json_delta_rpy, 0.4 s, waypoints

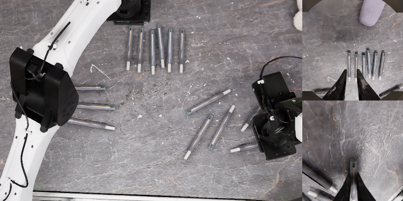R 184 -271 15, 1 -10 -99, -98 -21 1, 13. L 487 52 95, 25 -5 -97, -6 -100 4, 25. Camera 6 13 838, 33 -1 -94, -2 -100 0

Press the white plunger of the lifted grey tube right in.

{"right": {"position": {"x": 36.3, "y": 32.0, "z": 65.7}, "rotation": {"roll": 0.2, "pitch": -0.5, "yaw": -0.1}, "grip": 0.00}, "left": {"position": {"x": -72.4, "y": -5.2, "z": 2.6}, "rotation": {"roll": -2.3, "pitch": -0.9, "yaw": 11.9}, "grip": 0.23}}
